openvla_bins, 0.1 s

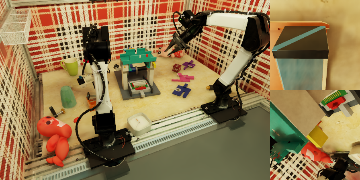R 173 -198 966, -74 62 26, 62 78 -7, 17. L -199 12 1007, -19 86 48, -43 -51 74, 45. Camera 640, 0 -82 -58

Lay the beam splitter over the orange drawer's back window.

128 128 128 128 128 128 44 128 128 128 126 127 130 127
